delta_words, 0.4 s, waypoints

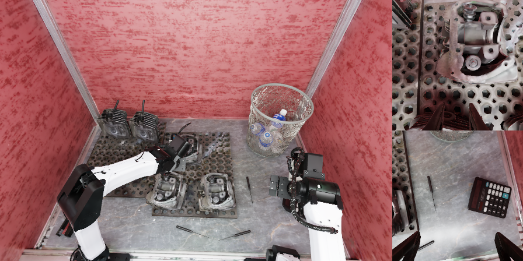R 315 678 336, 11 88 47, 98 -1 -21, 90. L -90 764 506, 4 82 57, 100 1 -8, 27. Camera 882, 0 74 67, 100 0 0

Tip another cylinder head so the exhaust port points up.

R right 0 open 1 L right 6 down 44 away 15 tipaway 0 close 1
